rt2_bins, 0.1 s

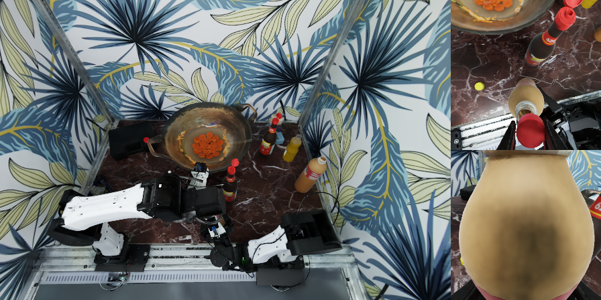R 126 -38 149, 92 38 -9, 39 -90 19, 66. L 114 -17 296, 46 -22 -86, -16 -97 16, 28. Camera -128 -67 902, 59 -2 -81, 2 -100 4

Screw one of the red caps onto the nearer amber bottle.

0 128 128 128 128 128 128 184 128 128 128 128 128 127 255
